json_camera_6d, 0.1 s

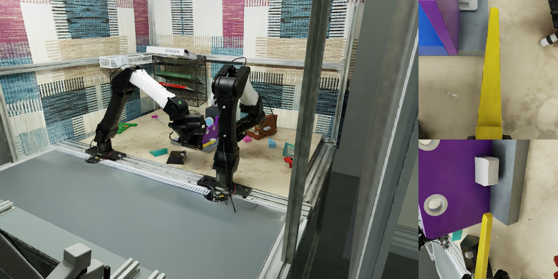R 55 -10 1316, -70 40 60, 52 85 4, 22. L -47 33 1271, 38 48 79, 85 14 -50, 17. Camera 576, 0 -93 -37
{"right": {"position": [0.055, -0.010, 1.316], "rotation": [0.491, -0.341, 0.801, 0.522, 0.852, 0.043], "gripper": 0.022}, "left": {"position": [-0.047, 0.033, 1.271], "rotation": [0.352, -0.864, 0.359, 0.855, 0.141, -0.499], "gripper": 0.017}}

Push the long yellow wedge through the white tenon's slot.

{"right": {"position": [0.054, -0.009, 1.314], "rotation": [0.492, -0.333, 0.805, 0.518, 0.854, 0.037], "gripper": 0.023}, "left": {"position": [-0.058, 0.045, 1.285], "rotation": [0.357, -0.884, 0.302, 0.865, 0.191, -0.464], "gripper": 0.002}}
